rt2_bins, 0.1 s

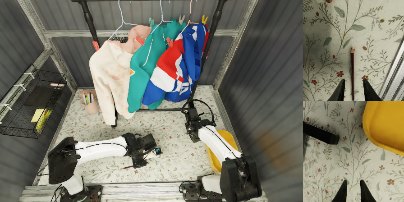R 277 -302 98, 35 -23 -91, -90 -34 -27, 22. L 138 4 62, 2 -11 -99, -98 -20 0, 27. Camera -125 -58 889, 64 0 -77, -2 -100 -1

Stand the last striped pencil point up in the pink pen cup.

0 128 128 128 128 128 128 194 129 128 122 128 128 128 177
